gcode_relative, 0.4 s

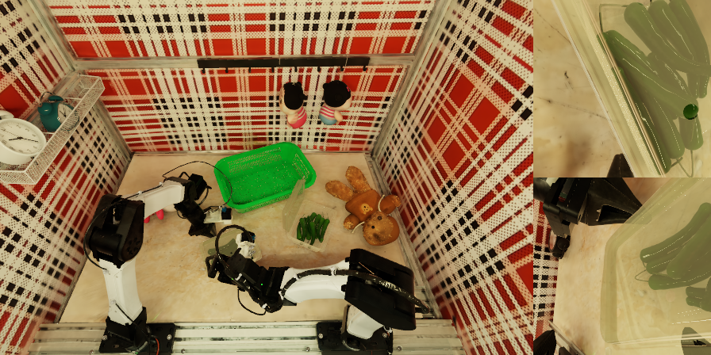R 178 76 109, 51 67 -54, 7 -66 -75, 91. L 303 123 45, -24 -43 -87, -97 2 26, 0. Camera -122 -65 877, 64 0 -77, -1 -100 -1

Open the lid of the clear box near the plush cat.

T1 G91 G1 X26.4 Y9.8 Z52.8 A0.0 B0.0 C-0.3 S91.5
T2 G91 G1 X-0.5 Y0.2 Z0.0 A0.1 B0.1 C-0.1 S0.0
